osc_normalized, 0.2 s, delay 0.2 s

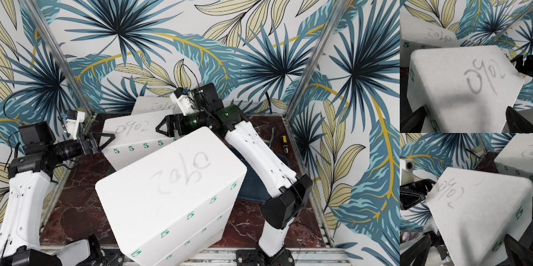R 338 40 355, 24 81 -54, 62 -55 -56, 94. L 315 254 325, 65 -69 -32, -40 -67 63, 94. Camera -109 -55 877, 63 -1 -78, 0 -100 2

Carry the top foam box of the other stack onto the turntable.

[-0.033, 0.024, -0.105, -0.021, 0.002, 0.043, -1.00, -0.033, 0.031, -0.127, -0.002, 0.013, 0.020, -1.00]
